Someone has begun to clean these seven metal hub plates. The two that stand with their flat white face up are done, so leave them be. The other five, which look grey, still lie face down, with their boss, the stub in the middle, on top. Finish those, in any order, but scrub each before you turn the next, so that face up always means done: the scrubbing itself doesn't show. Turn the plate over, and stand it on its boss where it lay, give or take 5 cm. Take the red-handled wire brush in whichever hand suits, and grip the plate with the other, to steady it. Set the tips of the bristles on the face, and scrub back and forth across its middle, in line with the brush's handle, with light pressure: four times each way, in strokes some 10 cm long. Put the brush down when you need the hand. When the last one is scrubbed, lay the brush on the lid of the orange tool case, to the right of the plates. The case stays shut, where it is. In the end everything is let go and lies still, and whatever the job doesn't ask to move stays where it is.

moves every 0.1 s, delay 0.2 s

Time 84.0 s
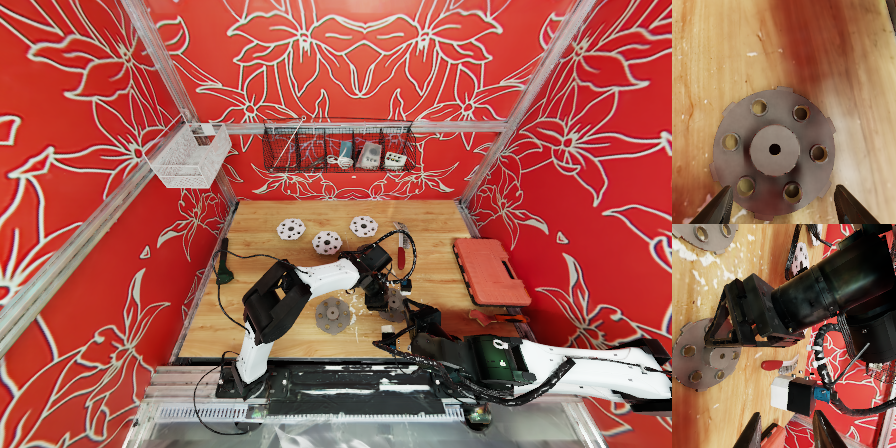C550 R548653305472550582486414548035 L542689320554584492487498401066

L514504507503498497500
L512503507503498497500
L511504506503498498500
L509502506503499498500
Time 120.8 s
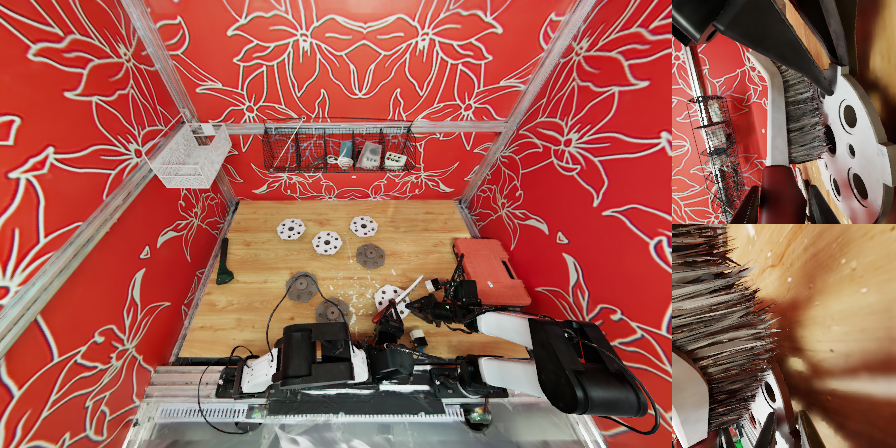C550 R559693317426559532553581475016 L543681316528513595482598492030

L499504510500498503490
L497504508500498503490
L496504507500498503490
L496504507500498503490
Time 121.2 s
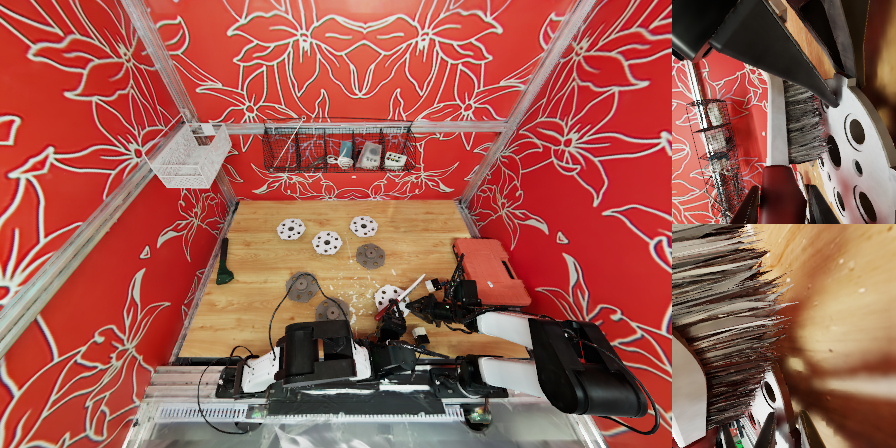C550 R559694317426559532553581474016 L545681317528513595481598492030

L496504507500498503490
L496504507500498503490
L496504507500498503490
L496504507500498503490
L485502497500498503490
L475500487500498503490
L465501478500498503490
L459500472501497504490
L458501470501496504490
L457501471502495505490
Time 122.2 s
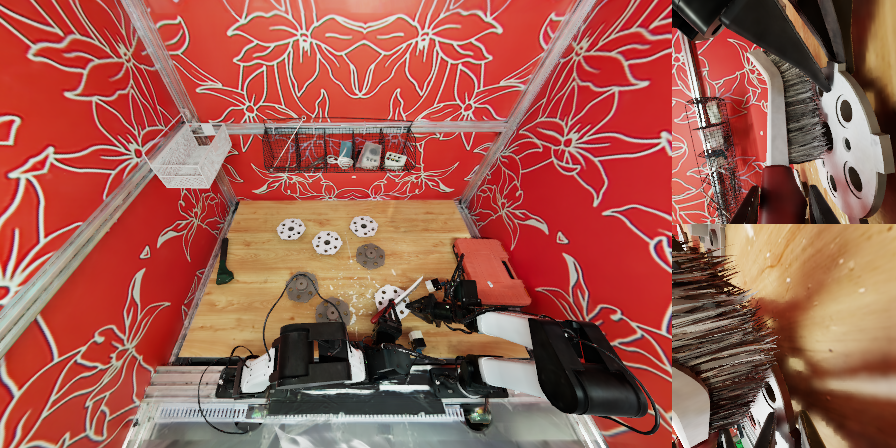C550 R559694317426559532553581474016 L540681313530514594483598491030

L455501473502495505490
L453502474502494505490
L469502489503494505490
L484501505503495506490
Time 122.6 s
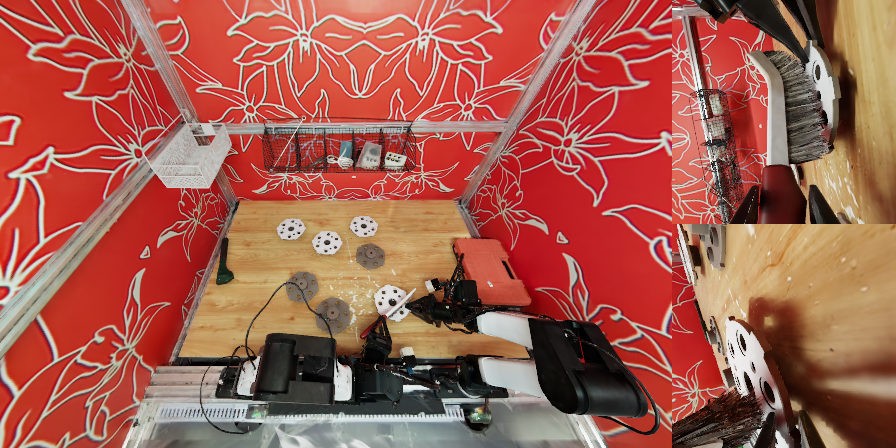C550 R559693317426559532553581475016 L532681303531514594484598491030

L496501517503495505490
L503501522503496505490
L508501526502496504490
L511501526501497504490
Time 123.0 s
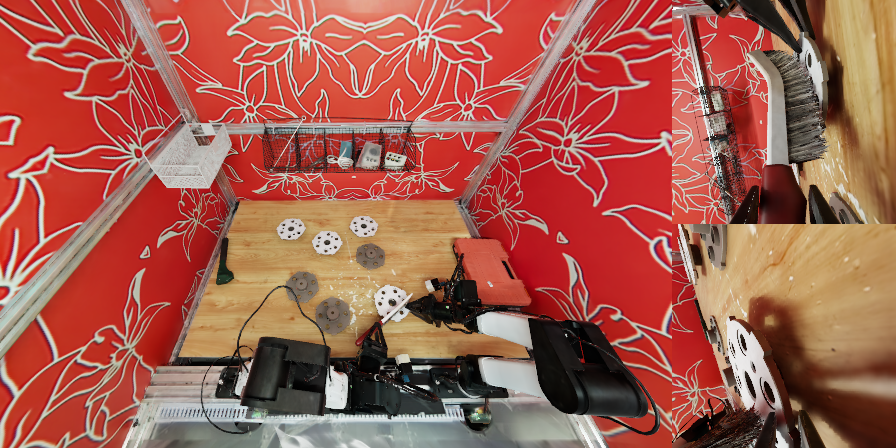C550 R559693317426559532553581475016 L529681300530514595483598491030

L513501524501499504490
L514501523501500504490
L515501522500500503490
L516501522
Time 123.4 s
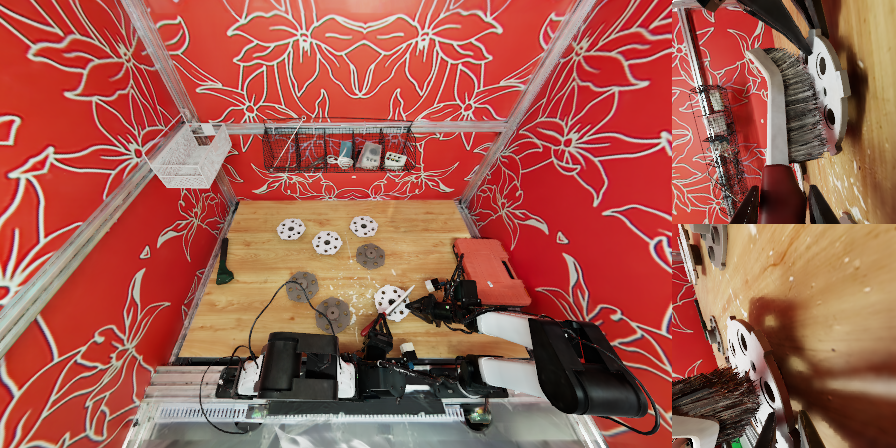C550 R559693317426559532553581475015 L533681307526513596482598492030

L516502522
L515502522
L515502522
L515501522
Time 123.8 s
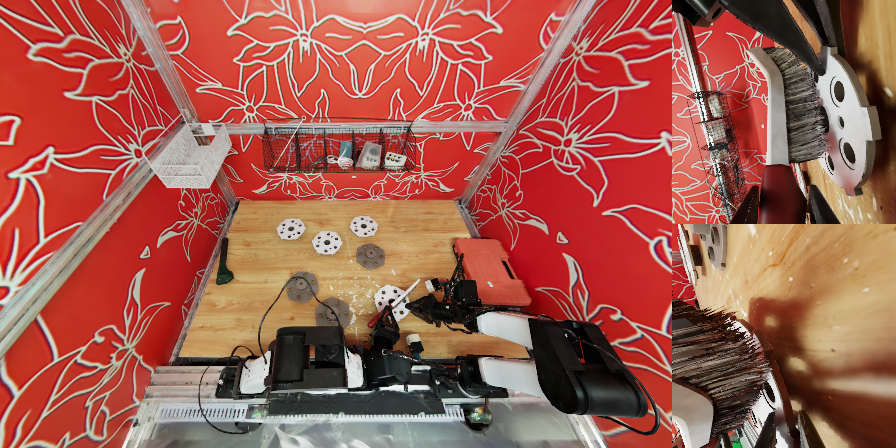C550 R559693317426559532553581475015 L539681313527513595481598492030

L499502507
L482502491
L469502479501499503490
L461501473501498504490
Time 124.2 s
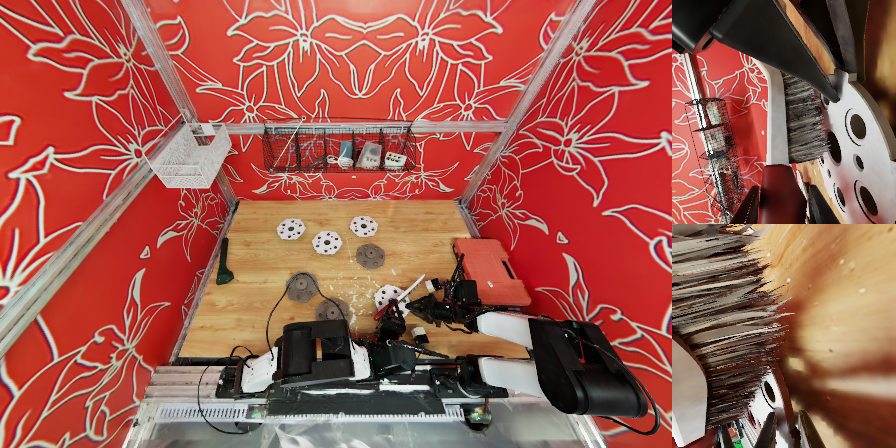C550 R560694317426559532553581474016 L543681317528514595482598491030

L459501469502497505490
L457501470502496505490
L455501472502495505490
L454502473502495506490
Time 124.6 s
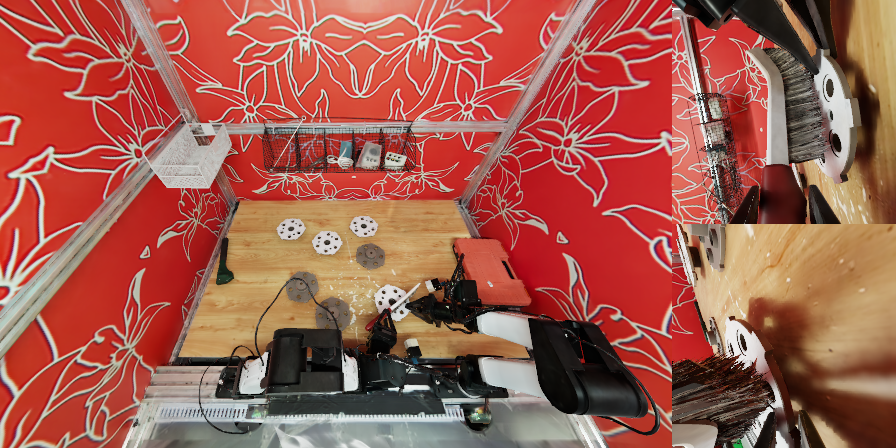C550 R559694317426559532553581474016 L536681308531514594484598491030

L470502489502495506490
L485502505503495506490
L497501517503495505490
L503501522502495505490
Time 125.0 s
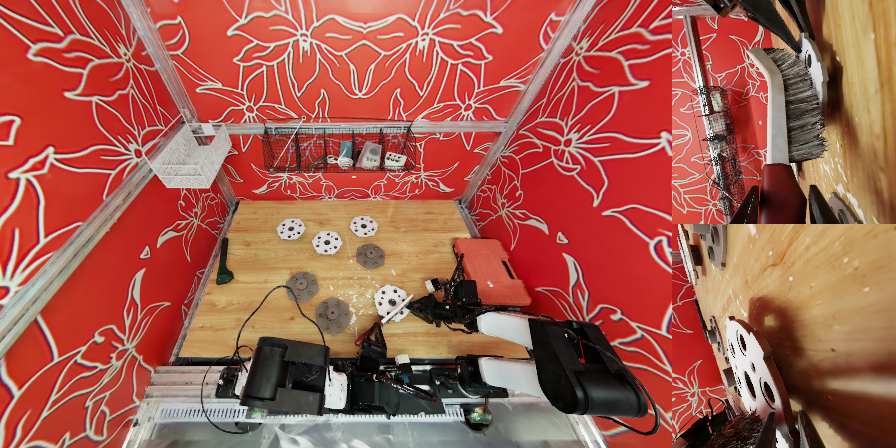C550 R559693317426559532553581475015 L529681299531514594483598491030

L508501526502496504490
L510501526501497504490
L512501524501498504490
L514501523501499504490
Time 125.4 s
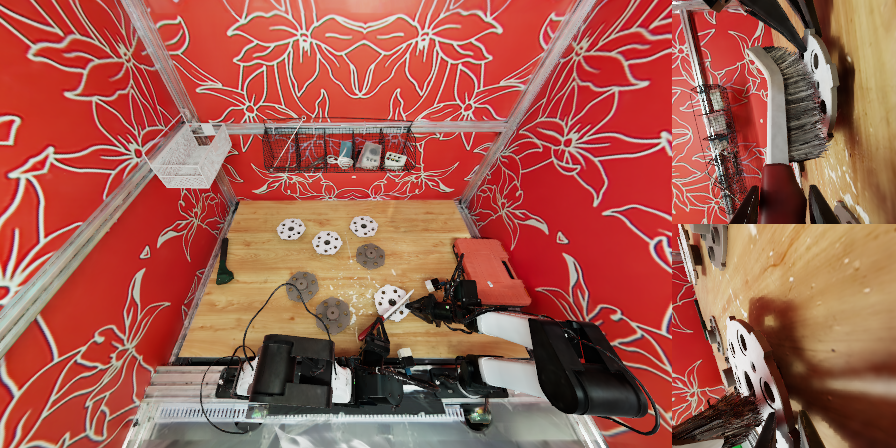C550 R559693317426559532553581476015 L531681304528513595482598492030

L515502523501500504490
L515502522500500503490
L516502522500501503490
L516501522500500503490
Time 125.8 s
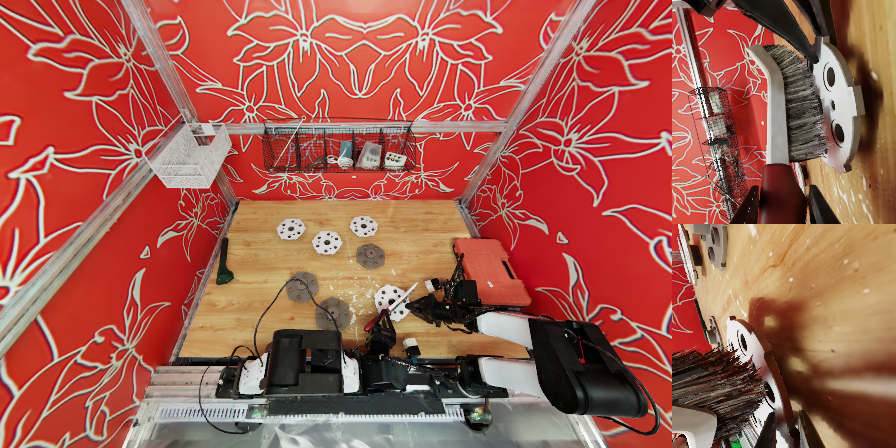C550 R559693317426559532553581475015 L536681310526513596482598492030

L515501522
L515501521
L508488516
L502477511
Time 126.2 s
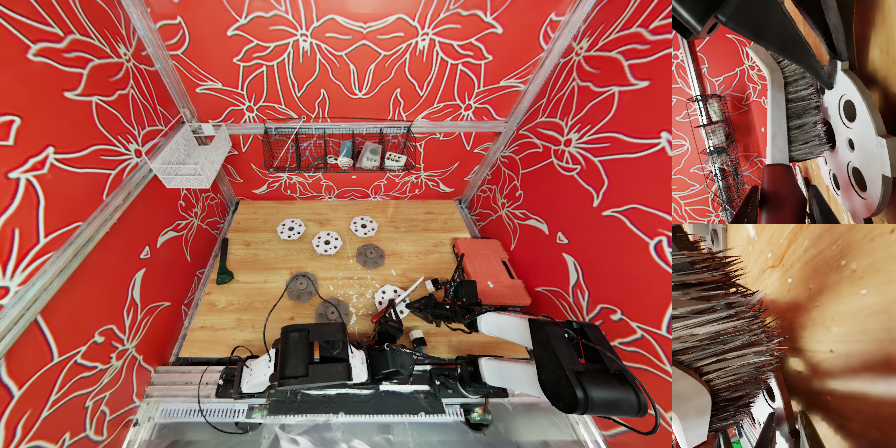C550 R560694317426559532553581475015 L542681316527513595481598492030

L498469507
L497469506
R504488498500499501521 L496455505502497497490
R508477496500500501521 L496440505502496495490
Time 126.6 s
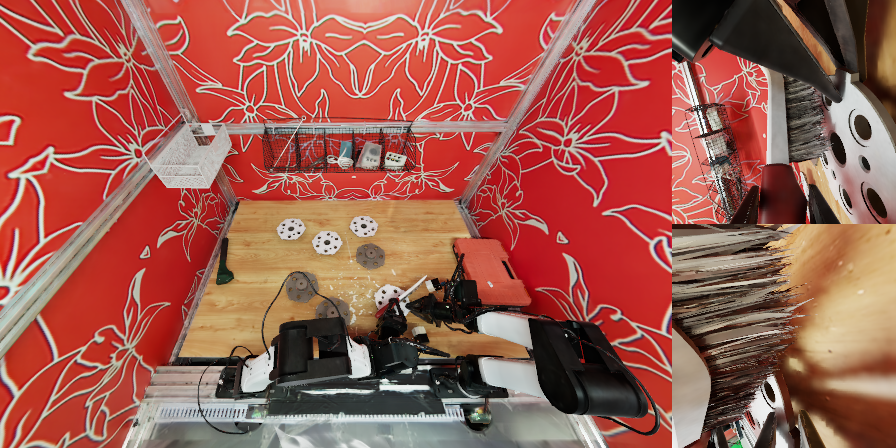C550 R560694317426559533553581474016 L545680318529516594475596491030

R505473498502499503513 L496441505503495492490
R498476499503497506500 L497446506503494489490
R491480502504495509500 L498457506503494486490
R489478507506495510500 L498462506503494486490
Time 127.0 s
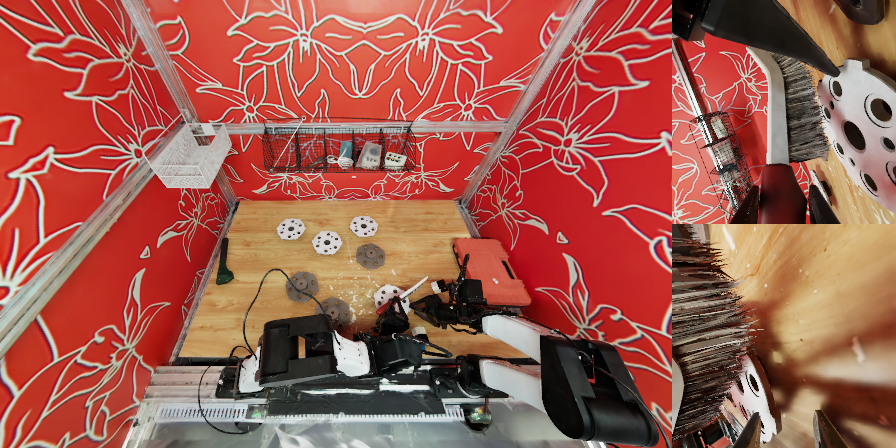C550 R564693315433567532559574468036 L544675317530520593466594490030

R489475511509495511500 L498459507504493484490
R489475512510495511500 L499458507504493483490
R489476511509495511500 L499459507504493483490
R488479508508495511500 L499464507504494484490
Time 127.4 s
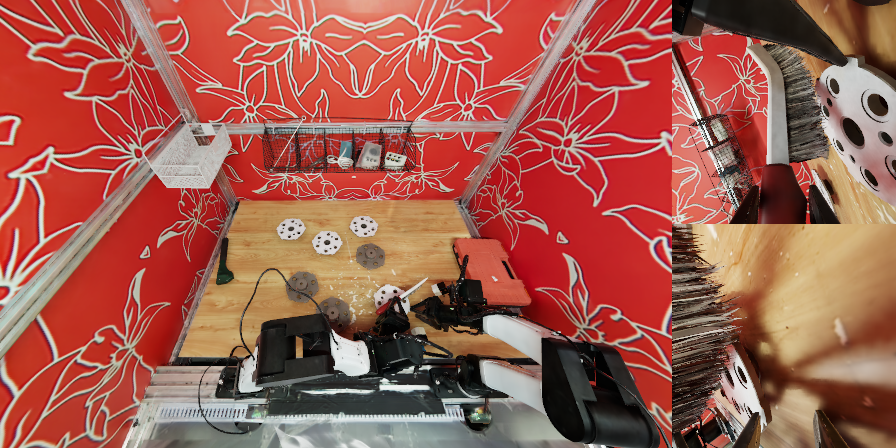C550 R564694313434569530560572466036 L544674317530522593463593490030

R488482505506496511500 L498476505503495488490
R490486502505496509500 L499489503502497492490
R492489501503497508500 L500498501500499497490
R494492500502498506500
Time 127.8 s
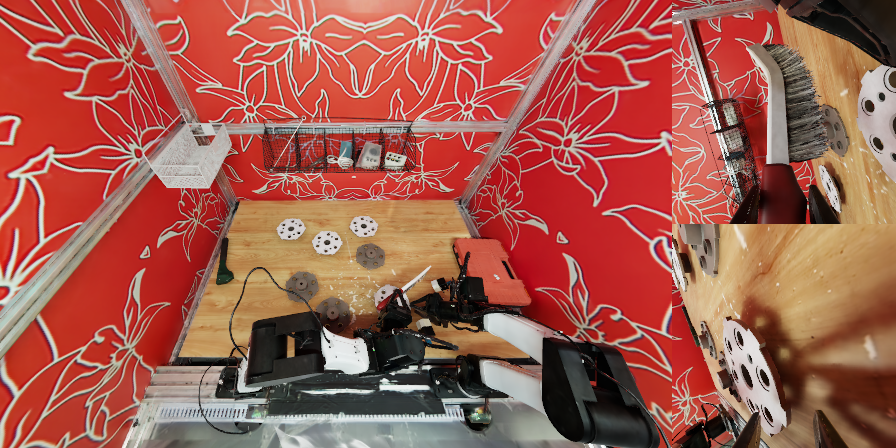C550 R563691316431565532558576471036 L544665319527515595476597492030

R495494500501499504500 L501503499
R497497499 L501503499
L501503499
L501503499
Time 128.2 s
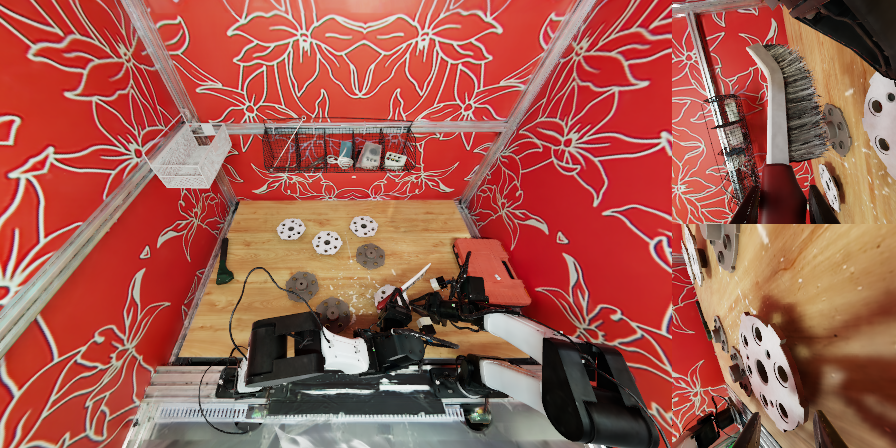C550 R562688316427560532554580474036 L544664319526514595479597492030

R500502499 L501503499
R500502499 L501503499
R501502499 L501503499
R501502499 L501503499
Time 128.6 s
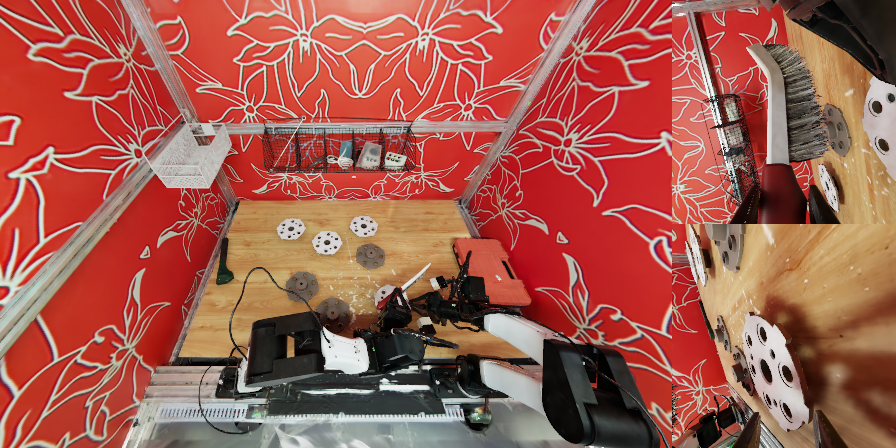C550 R562688316426559532553581474036 L544664319526514595479597492030

R501502499 L501502499
R500502499 L501502500
R500502499
R501502499
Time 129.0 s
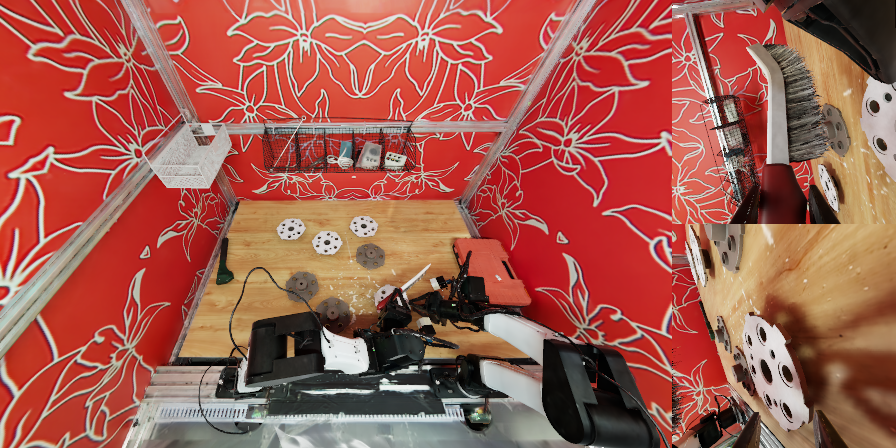C550 R562688316426559532553581474036 L544664319527514595478597492030

R501502499
R501502499
R502496498 L500497503499499498490
R504491497 L499494506498499496490
R507477496 L498486513495497489490
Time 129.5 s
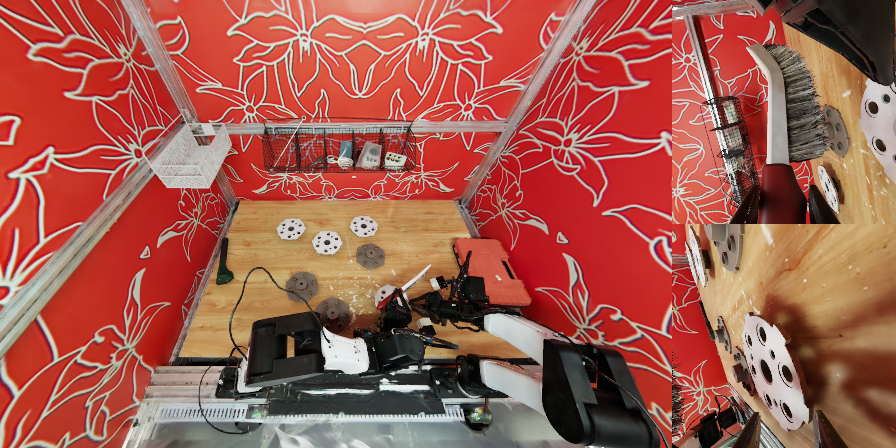C550 R562688316426559532553581474036 L544664319527515595478597491030

R511464496 L496478519492496484490
R510463495 L496469524490495478490
R506470489498497501500 L496464526489495474490
R500485485496496502500 L498469526488496474490
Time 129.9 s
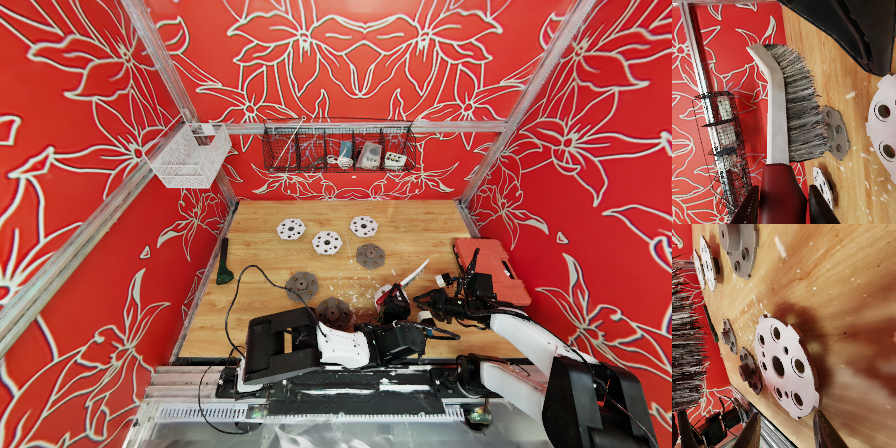C550 R565681317428560535554580474036 L543662323525517595486598486030

R497493487496497502500 L499477525487496475490
R496495491498497502500 L502488525486496476490
R497494495500498502500 L505495525486495476490
R498494497 L507498525486495476490
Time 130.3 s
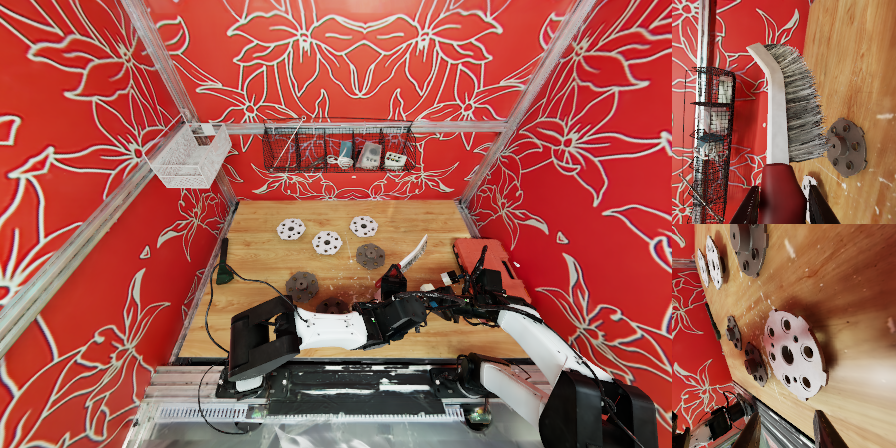C550 R566676315428561533554579473036 L543652333524521595514596476030

R498494499 L509502526486494476490
R498494500 L511511527485494477490
R499495501 L513522528485493478490
R500497501 L515532527484493479490
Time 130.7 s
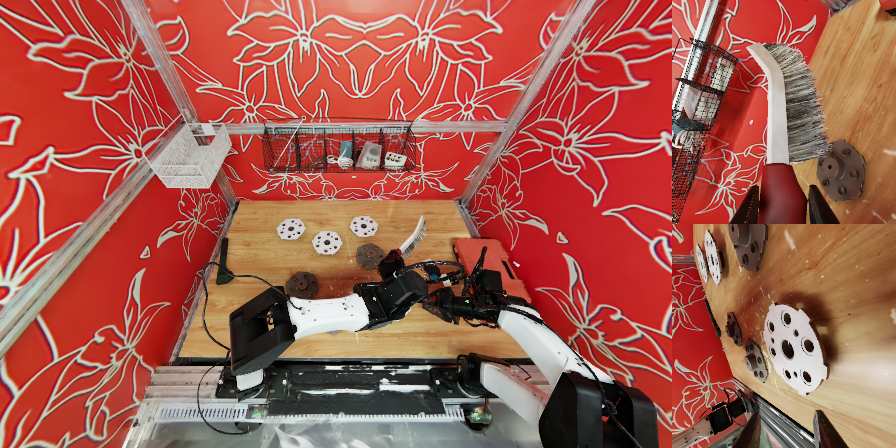C550 R566676314427560532554580473036 L545646342524525594541585467030

L517537527485492479490
L519537527485492479490
L519537527485491478490
L519537527485491478490
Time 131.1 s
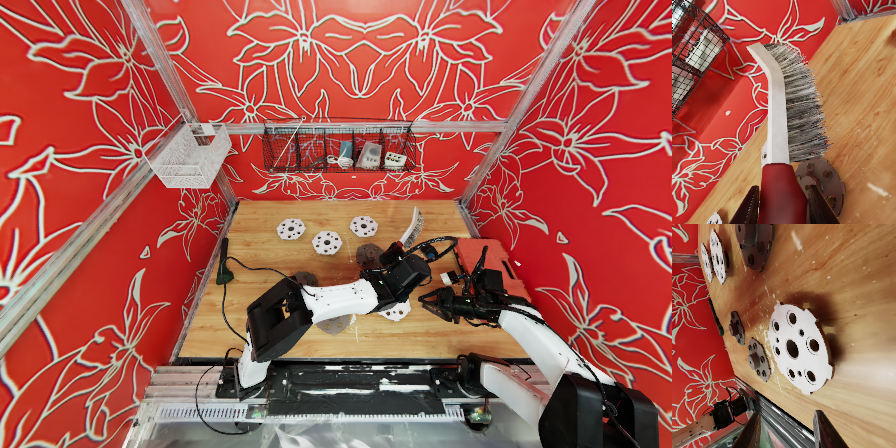C550 R566675314426559532554580474036 L549652352523532592562568461030

L519539527486490478490
L514533518489493484490
L514537515490493486490
L515540515490493487490
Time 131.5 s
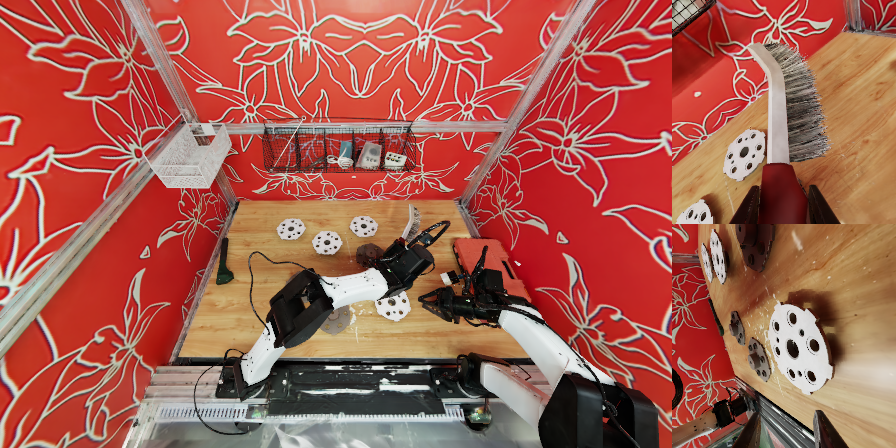C550 R566675314426559532553580474036 L556660361522539589579546460030

L517537516491493487490
L515543518490492487490
L514546519490491487490
L514544518491491488490
